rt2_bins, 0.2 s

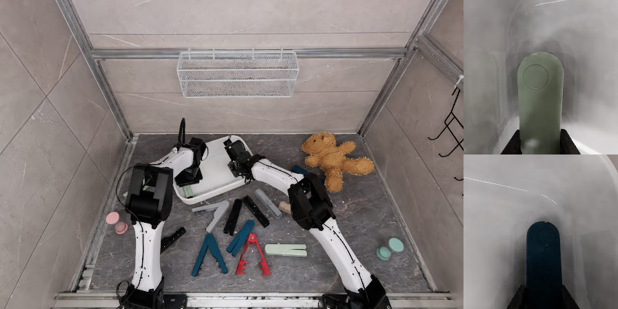R 543 33 33, 69 4 -73, 41 -85 34, 30. L 438 261 32, 14 29 -95, 40 -89 -21, 30. Camera -111 65 879, 64 0 -77, 0 -100 -1

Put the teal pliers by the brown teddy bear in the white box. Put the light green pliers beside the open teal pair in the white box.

0 127 128 128 128 129 129 215 128 128 128 128 128 128 216
